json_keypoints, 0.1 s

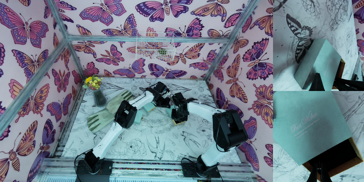R 307 -217 42, 14 -4 -99, -24 -97 1, 9. L 402 -177 49, -9 -73 -68, -42 -59 69, 0. Camera -120 68 861, 64 1 -77, 2 -100 1
{"right": {"points": [290.3, -211.6, 160.5, 310.3, -202.3, 41.7, 303.3, -231.0, 41.9]}, "left": {"points": [413.1, -90.2, 130.5, 397.9, -183.1, 55.5, 406.3, -171.3, 41.8]}}

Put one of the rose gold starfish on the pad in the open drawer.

{"right": {"points": [291.5, -213.8, 161.0, 313.0, -209.6, 42.6, 307.9, -229.0, 42.7]}, "left": {"points": [412.8, -90.5, 125.7, 398.0, -181.6, 48.4, 406.2, -169.3, 34.9]}}
